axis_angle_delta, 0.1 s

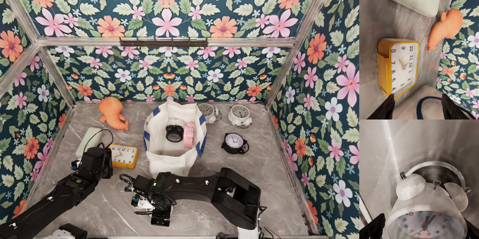R 126 7 31, 0 3 -100, 100 -9 0, 91. L 311 236 129, 80 0 -60, 60 0 80, 60. Camera -124 -57 900, 64 0 -77, 0 -100 0

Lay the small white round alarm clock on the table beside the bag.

right position: 0.0 0.0 0.2; rotation: 0.28 0.63 -0.72 0.2; gripper: 9.2
left position: 0.0 0.0 0.0; rotation: -0.15 0.24 0.96 0.1; gripper: 6.1
